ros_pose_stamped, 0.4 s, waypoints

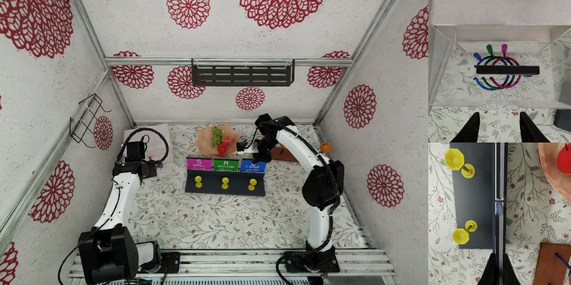R 382 -114 151, 1 26 -97, 100 -6 0, 6. L 324 363 162, 52 15 -84, 25 -97 -2, 45. Camera -115 75 894, 63 -1 -78, 0 -100 0
right_pose: {position: {x: 0.3817, y: -0.1143, z: 0.1510}, orientation: {x: -0.720, y: -0.681, z: -0.093, w: 0.092}}
right_gripper: {position: 0.0059}
left_pose: {position: {x: 0.3241, y: 0.3626, z: 0.1623}, orientation: {x: -0.952, y: -0.119, z: -0.278, w: 0.046}}
left_gripper: {position: 0.0445}

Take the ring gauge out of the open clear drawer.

right_pose: {position: {x: 0.3820, y: -0.1142, z: 0.1511}, orientation: {x: -0.720, y: -0.681, z: -0.093, w: 0.092}}
right_gripper: {position: 0.0000}
left_pose: {position: {x: 0.3355, y: 0.3640, z: 0.1698}, orientation: {x: -0.954, y: -0.121, z: -0.272, w: 0.038}}
left_gripper: {position: 0.0396}
